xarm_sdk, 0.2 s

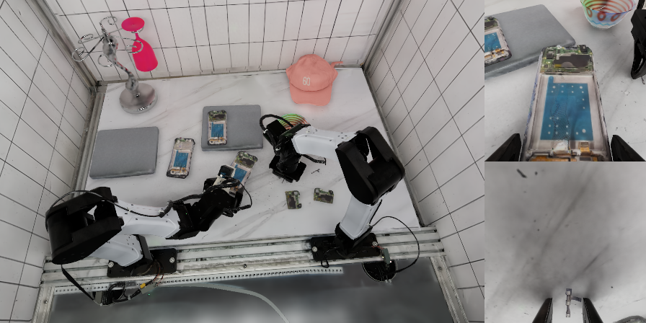R 244 -156 14, -2 0 -100, -57 -82 1, 23. L 205 27 73, 74 -44 -50, -51 -86 0, 73. Camera -161 7 901, 47 -2 -88, -8 -100 -1
right.set_servo_cartesian([243.7, -156.4, 13.8, 179.4, 0.8, -34.8])
right.set_gripper_position(215)
left.set_servo_cartesian([204.8, 27.4, 73.1, 179.8, -60.0, -30.5])
left.set_gripper_position(669)

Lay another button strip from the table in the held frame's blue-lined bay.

right.set_servo_cartesian([243.8, -156.4, 12.0, 179.4, 0.8, -35.4])
right.set_gripper_position(0)
left.set_servo_cartesian([204.7, 27.4, 72.9, 180.0, -59.9, -30.8])
left.set_gripper_position(291)
